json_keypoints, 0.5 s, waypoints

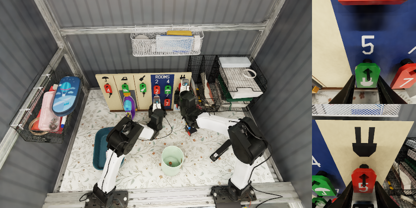R 503 -103 233, 98 -4 -18, -4 -100 0, 41. L 507 42 99, 99 -1 -17, -2 -100 -2, 42. Camera -112 57 900, 61 -1 -79, -4 -100 -2
{"right": {"points": [384.7, -98.5, 254.1, 503.9, -72.3, 232.8, 501.6, -133.7, 232.7]}, "left": {"points": [389.0, 43.5, 119.0, 506.8, 11.1, 98.6, 507.8, 72.8, 99.7]}}

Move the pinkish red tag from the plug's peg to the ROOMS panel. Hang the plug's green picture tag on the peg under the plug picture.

{"right": {"points": [383.3, -98.8, 254.9, 501.6, -93.3, 233.0, 500.9, -113.3, 233.0]}, "left": {"points": [386.8, 44.6, 121.0, 504.8, 32.7, 100.0, 505.2, 52.7, 100.5]}}
